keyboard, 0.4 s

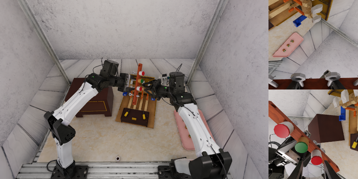R 59 513 476, -78 33 53, 33 94 -9, 37. L -3 529 519, 78 51 35, 16 -71 69, 48. Camera 881, -1 74 67, 100 1 0

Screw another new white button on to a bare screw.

R> a3 f1 i3 q2 l2 L> x44
